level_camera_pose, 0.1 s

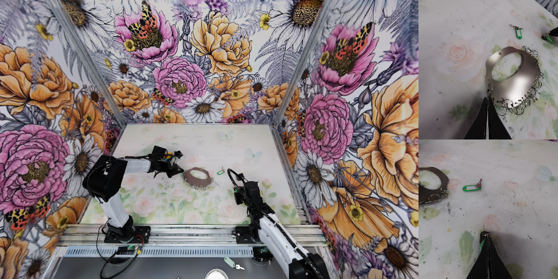R 154 846 365, -25 66 71, 94 -1 34, 2. L -169 849 479, 71 68 18, 48 -27 -84, 3. Camera 875, 0 76 65, 100 0 0
R538711341475566571594499534002 L458712370571568518548473416003

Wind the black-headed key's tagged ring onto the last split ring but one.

R538711341475566571594499534000 L457711369571568518548472417000
